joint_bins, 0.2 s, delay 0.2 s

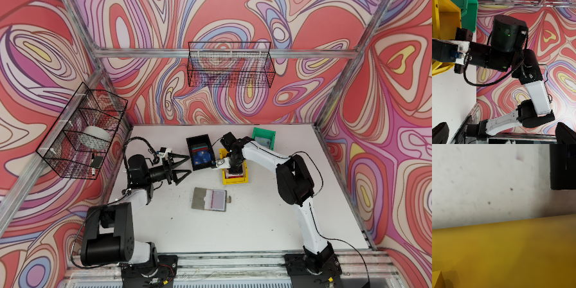R joints 35 132 108 -55 1 -59, 408 -23 29, 19 11 -98, 98 6 20, 0. L joints 5 82 31 43 76 -83, 314 170 211, 34 -94 -4, 3 -3 100, 90. Camera -130 61 878, 64 -1 -77, -1 -100 0

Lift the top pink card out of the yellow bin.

128 127 127 128 128 128 0 128 128 128 128 128 128 255
